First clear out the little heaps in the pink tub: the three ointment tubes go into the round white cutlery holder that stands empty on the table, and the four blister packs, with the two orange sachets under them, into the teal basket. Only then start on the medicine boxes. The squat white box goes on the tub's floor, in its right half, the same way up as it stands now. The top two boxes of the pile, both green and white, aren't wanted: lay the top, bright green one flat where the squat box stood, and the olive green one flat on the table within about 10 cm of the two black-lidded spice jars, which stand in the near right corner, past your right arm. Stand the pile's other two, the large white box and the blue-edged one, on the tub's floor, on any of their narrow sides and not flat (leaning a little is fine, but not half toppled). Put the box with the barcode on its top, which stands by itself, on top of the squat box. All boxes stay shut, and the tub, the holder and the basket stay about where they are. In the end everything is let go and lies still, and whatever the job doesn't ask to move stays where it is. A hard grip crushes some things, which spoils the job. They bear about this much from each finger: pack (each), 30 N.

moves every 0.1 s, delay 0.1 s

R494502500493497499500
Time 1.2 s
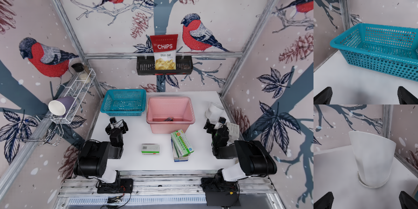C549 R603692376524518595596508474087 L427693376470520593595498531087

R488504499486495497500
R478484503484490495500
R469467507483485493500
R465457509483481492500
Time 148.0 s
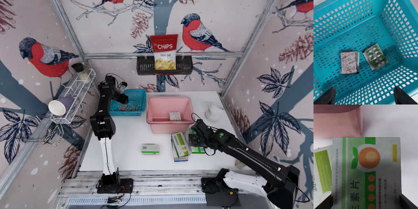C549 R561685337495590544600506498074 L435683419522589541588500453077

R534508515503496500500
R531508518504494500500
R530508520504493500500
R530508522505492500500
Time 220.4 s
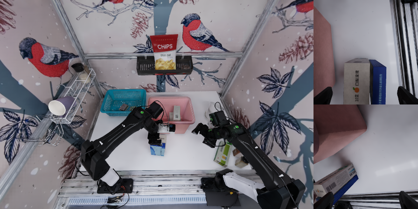C549 R562678339461587530573549453086 L507673334544590496490501401087

R521505481494502493500 L485514504501499513500
R518506481493502493500 L484512504501498513500
R515507481492501493500 L484511504501498512500
R512509481491501494500 L483511504501497512500
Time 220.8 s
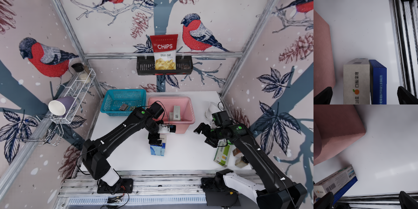C549 R564677339463587532574549453086 L507673334543590496488501401087

R512508481491501494500 L483511504501497512500
R512509481491501494500 L483511504501497512500
R512509481491501494500 L484510503500497511500
R511508483492501495500 L486508501500498510500
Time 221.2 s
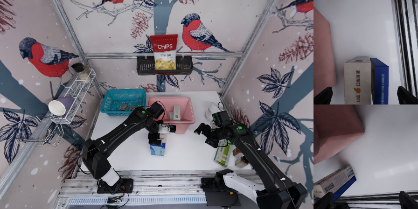C549 R565678338464588531575547453086 L506675335540592497489501401087

R508506485493501496500 L489505501500498507500
R505504488494501497500 L492502500501499504500
R503503491496500499500 L496501500
R501502494
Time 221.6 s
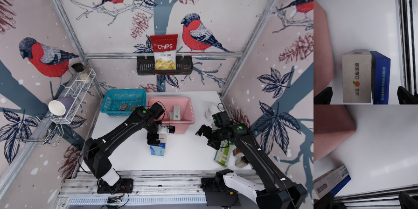C549 R567679335468591527576542450086 L503676335533594497490501401087

R500501497
hold
hold
hold
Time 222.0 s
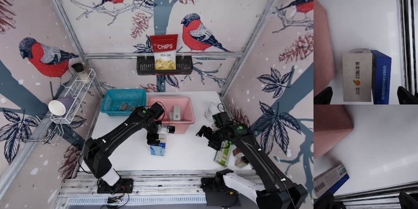C549 R568679334468591526576541449086 L503676335532595498490501401087

hold
L502503500
L503507500500502499500
L504510501
L505511502
L505511502
L505511502
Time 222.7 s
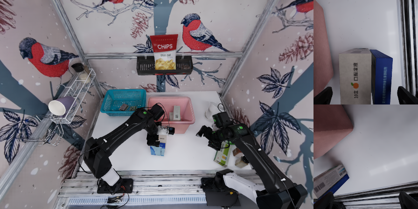C549 R568679334468591526576541449086 L503679335532595497489500401087

L505510502
L505510503
L506511503501501497500
L506512503501501497500
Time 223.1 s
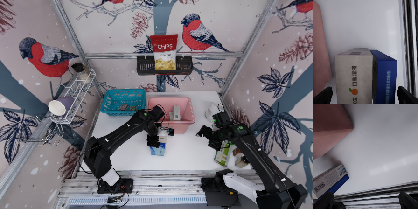C549 R568679334468591526576541449086 L503683335531595497489500401087

L505509502500501497500
L505508502
L505507502
L504509501
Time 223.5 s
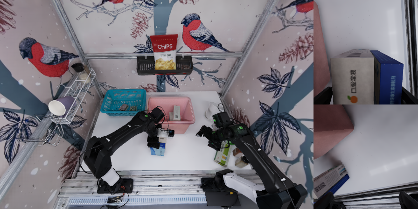C549 R567679334468591526576541449086 L503686335532595497488501401087

L505507501
L504507500
L504507499499500498500
L503506499
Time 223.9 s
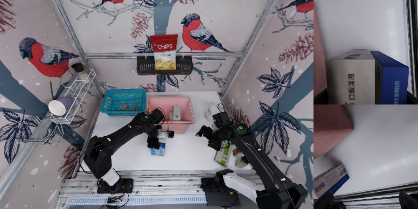C549 R567679334468591526576541449086 L503689335532595497488500401087

L503503500
L503501500
L503501500
L504501499
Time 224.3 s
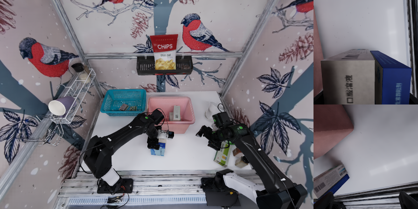C549 R567679334468591526576541449086 L503690335531595496488500401087

L504500500
L503500499
hold
hold
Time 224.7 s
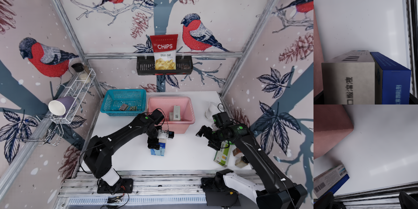C549 R567679334468591526576541449086 L503690335533594496488500401087

hold
hold
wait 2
L500500500500500501492
L500500500500500501492
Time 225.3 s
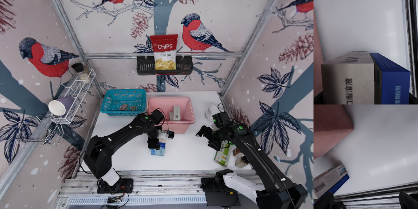C549 R567679334468591526576541449086 L504690335533594496488500401085

L499501501500500501484
L499501501500500501484
L499501500500500501484
L499500500500500501484
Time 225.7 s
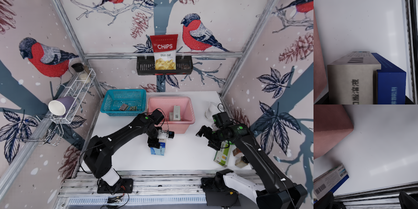C549 R567679334468591526576541449086 L504690335533594496488500401070

L499500501500500500484
L499500501500500500492
L500500501500500500492
L500500500500500500492
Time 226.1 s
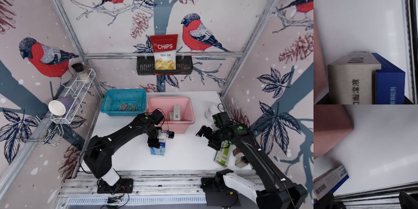C549 R567679334468591526576541449086 L504690335533594496488500401068

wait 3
L501491499
L501483498
L503472500502499497490
L507463504504498494490
L509452502505493488490
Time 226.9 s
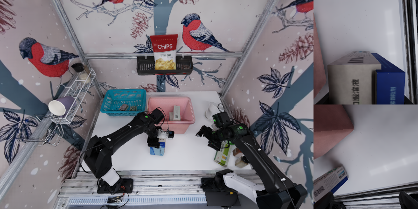C549 R567679334468591526576541449086 L503687334532594495488498401068

L508443497504488483490
L507433493504484478490
L508425491505482474490
L509421493505482473490
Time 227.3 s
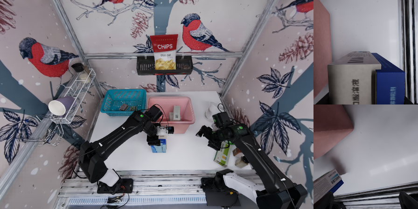C549 R567679334468591526576541449086 L504676334542591502499502400068

L508422496505481472490
L508422500506481473490
L507421501506480473490
L507418506509479473490
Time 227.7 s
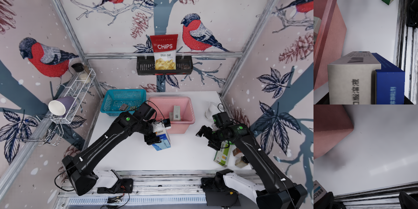C549 R567679334468591526576541449086 L503658331556582514519503402068

L505416510510478473490
L503417515512476475490
L502417521514474476490
L501420528515473477490
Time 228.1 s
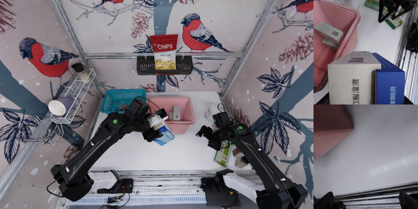C549 R567679334468591526576541449086 L503641332563572528540501408068

L500422533516472478490
L500427540516471480490
L502433546515471481490
L503444551514471484490
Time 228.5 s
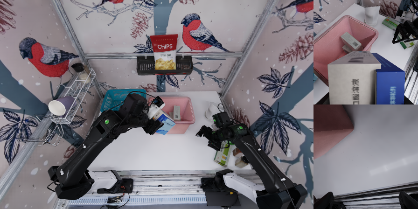C549 R567679334468591526576541449086 L502627339561563548561502421068

L502450552513472485490
L502456552512472486490
L502459552512473487490
L501468551510473489490
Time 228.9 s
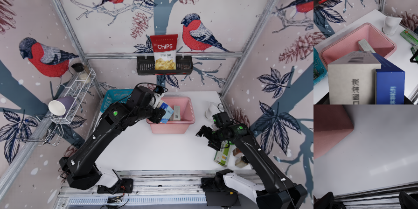C549 R567679334468591526576541449086 L503624352548562562578502438068

L501475550509474490490
L500486546506476492490
L499493543504477493490
L498499539503477495490
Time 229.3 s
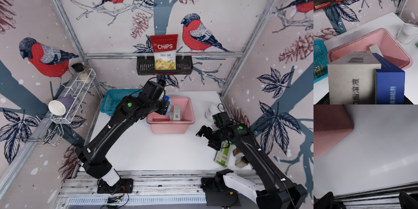C549 R567679334468591526576541449086 L506627364534564569589502455068

L498503536502478496490
L498507532500480496490
L498509530499481497490
L497512528498481497490
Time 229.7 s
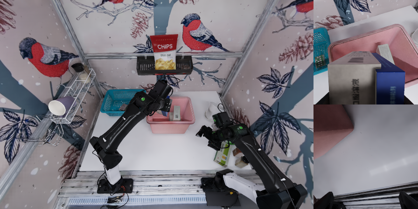C549 R567679334468591526576541449086 L507638373520571567595502469068

L498514526498482498490
L498518524497483498490
L498519522496484499490
L498521521495485498490
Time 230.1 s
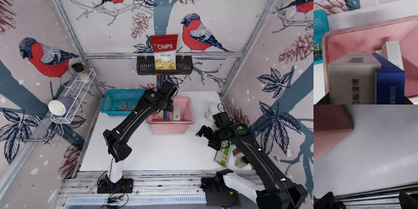C549 R567679334468591526576541449086 L509650378510580560598502482068

L499522519495486498490
L501524517494488496490
L503524516494489495490
L504526515493491494490
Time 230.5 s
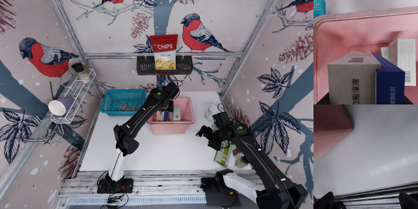C549 R567679334468591526576541449086 L509662382502587550600502492068

L503528513493492494490
L502528512494493494490
L501526512496494495490
L502520513498495496490
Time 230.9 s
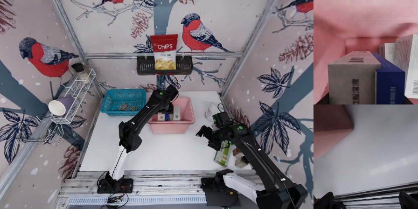C549 R567679334468591526576541449086 L510674383501593538600499498068

L504517514501496497490
L504513514504497497490
L503511513505498497490
L502505512506498497490
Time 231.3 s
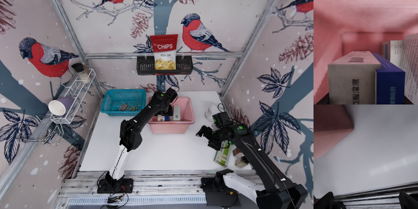C549 R567679334468591526576541449086 L510684383500595532600500500068

L501495513507498496490
L501490513508498496490
L500487512508497496490
L499489510507498497490
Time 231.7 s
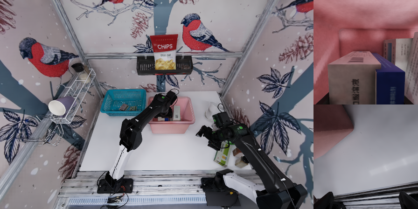C549 R567679334468591526576541449086 L510689383500595530600500500068

L498492509507498498490
L498493509506498498490
L498493509506498498490
L498493509506498498490
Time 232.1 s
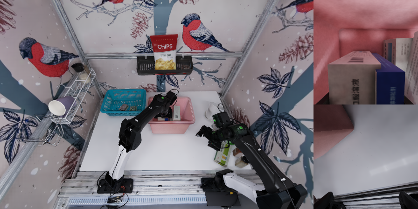C549 R567679334468591526576541449086 L510689383501595530600499500068

L498493509506498498490
L499492510506498499490
L499492510505498499490
L499492510505498499490
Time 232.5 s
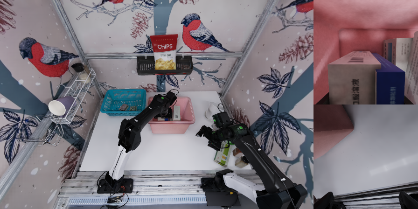C549 R567679334468591526576541449086 L510689383501595531600499500068

L499492510505498499490
L499493510505498499490
L499493509505498499490
L499493509505498499490
L499495503
L500497497
L500497495
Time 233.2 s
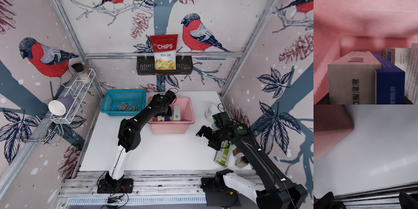C549 R567679334468591526576541449086 L509688387501593536600498503068

L500497495
L500498495
L499498496
L499498496
L499498496
L499498497
L500497497
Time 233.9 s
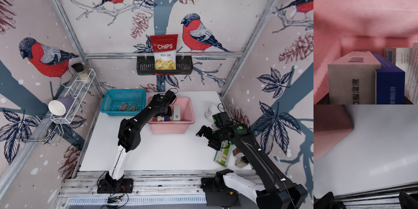C549 R567679334468591526576541449086 L509688386501594535600498503068

L500497498
L501497499
L501498499
hold
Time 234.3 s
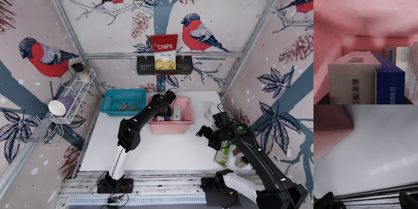C549 R567679334468591526576541449086 L509687386501594535600498503068

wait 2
L502502500
L502503501
L501505501
L501506501
L501507501
L502505503
L503503504
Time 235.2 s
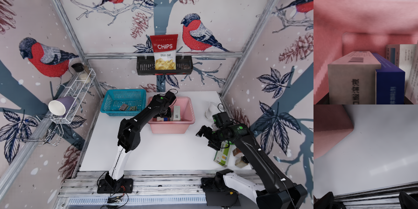C549 R567679334468591526576541449086 L508689385499594534600500503068

L504503505
L503504504
L503505504
L503505504
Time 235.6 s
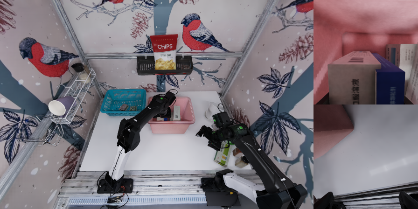C549 R567679334468591526576541449086 L508689385500594534600499503068

L504505505
L504505505
L504505505
L504505505
L504505505
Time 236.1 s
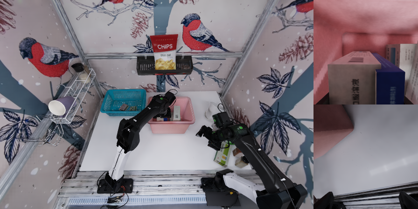C549 R567679334468591526576541449086 L508689385500594535600499503068

L503505504
L501506501
L500506500
L499506499
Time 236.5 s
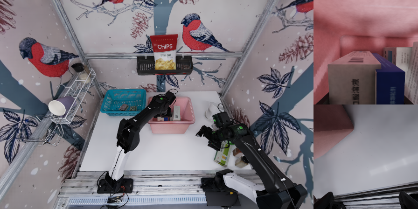C549 R567679334468591526576541449086 L509689386502593537600497503068

L499506499
L499506499
L499506499
L499506499
L499505499
L499505499
L500505499
L499505499
L499505499
L499505499
L499505499
L499505499
L500505499
L500505499
L500504499
L500503499499500501514
L500502499499500501509
L500501499499500501511
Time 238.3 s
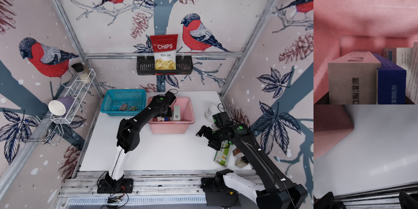C549 R567679334468591526576541449086 L509690386501593536600498503075

L500494499
L500488499
L500487499
L500487499
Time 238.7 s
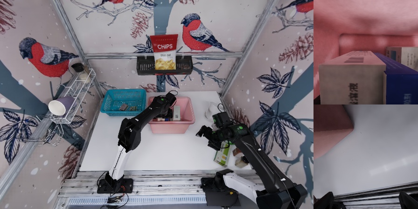C549 R567679334468591526576541449086 L509693386500594534600499503082

L500487499
L500487499501500498506
L500487499501500498506
L500489499
L500491499
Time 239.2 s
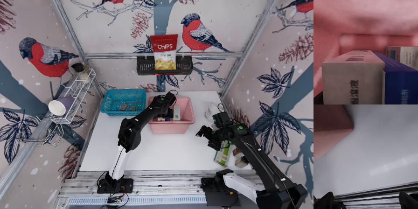C549 R567679334468591526576541449086 L509692386500594534600499503087

L500492499
L500492500
L500492501
L500493501
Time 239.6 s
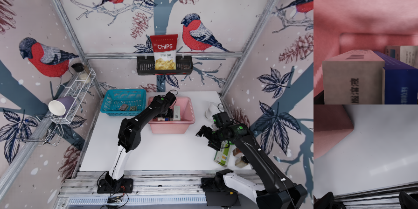C549 R567679334468591526576541449086 L509691386500594534600499503087

L497487497500500500500
L495482494498500502500
L497476497499500501500
L500474501500500500500
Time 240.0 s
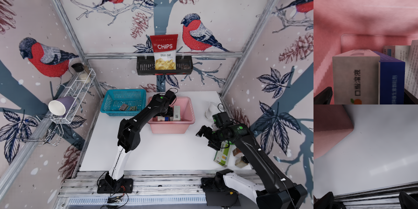C549 R567679334468591526576541449086 L509685386502593536600497502087

L497479499501500500500
L495486497500500501500
L492489495503500499500
L493475498509500494500
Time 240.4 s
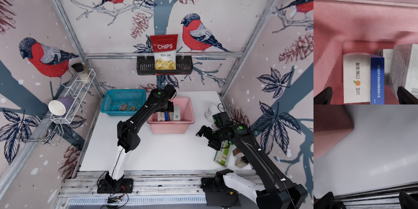C549 R567679334468591526576541449086 L509673386506591540600493502087

L491468496511500492500
L493464498512500491500
L497481503508500494500
L501500507504500498500
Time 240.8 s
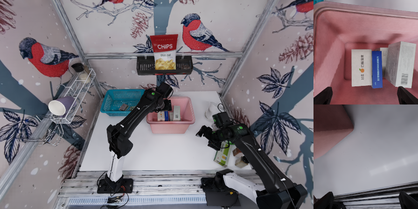C549 R567679334468591526576541449086 L506661381512587549599485501087

L503513510
L503518509
L503516509
L503515509
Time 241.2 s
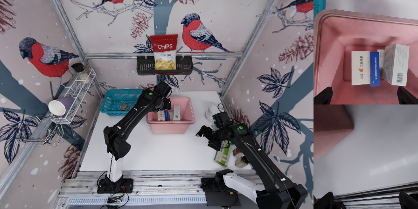C549 R567679334468591526576541449086 L506659382514585551599483501087

L502513508
L502511506
L501512504
L501509502
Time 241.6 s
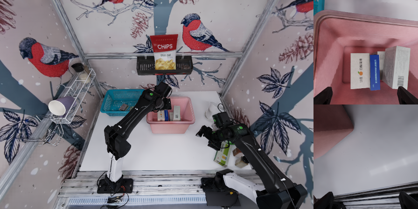C549 R567679334468591526576541449086 L506661383514585551599483501087

L500504501
hold
L499498500
L499498500
